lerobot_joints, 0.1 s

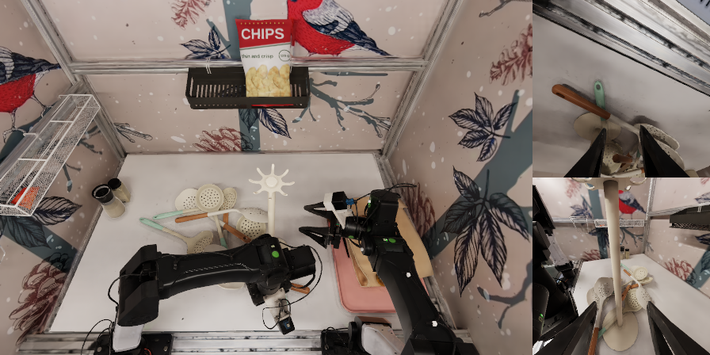R joints -3 59 38 -7 -76 -27, 249 -159 266, 28 95 -11, 96 -28 -2, 64. L joints -73 115 97 -73 -3 83, 119 -56 103, 5 4 -100, -40 91 2, 40. Camera -113 -56 874, 64 0 -77, -1 -100 0
{"right_j1.pos": -3.2, "right_j2.pos": 59.2, "right_j3.pos": 38.0, "right_j4.pos": -7.1, "right_j5.pos": -76.0, "right_j6.pos": -26.6, "right_grip.pos": 67, "left_j1.pos": -73.3, "left_j2.pos": 115.2, "left_j3.pos": 97.2, "left_j4.pos": -73.2, "left_j5.pos": -3.4, "left_j6.pos": 82.8, "left_grip.pos": 42}

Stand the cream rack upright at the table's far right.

{"right_j1.pos": -3.2, "right_j2.pos": 59.3, "right_j3.pos": 38.0, "right_j4.pos": -7.0, "right_j5.pos": -75.9, "right_j6.pos": -26.6, "right_grip.pos": 67, "left_j1.pos": -73.3, "left_j2.pos": 116.1, "left_j3.pos": 97.4, "left_j4.pos": -72.2, "left_j5.pos": -3.5, "left_j6.pos": 82.6, "left_grip.pos": 41}
